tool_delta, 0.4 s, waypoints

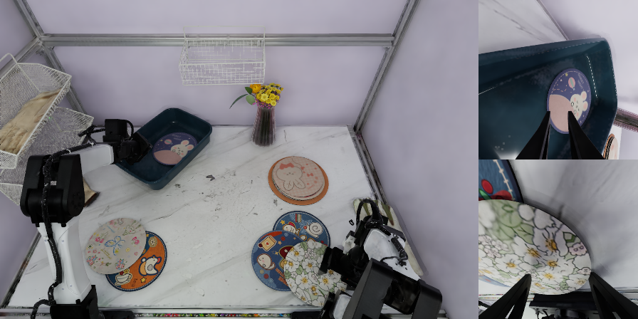R 261 803 245, -21 98 -4, 88 17 -44, 79. L -344 757 694, 21 70 68, 68 -61 41, 23. Camera 824, 0 76 64, 100 0 0

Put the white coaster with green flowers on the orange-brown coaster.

R501496500500502503501 L500500500500500500500
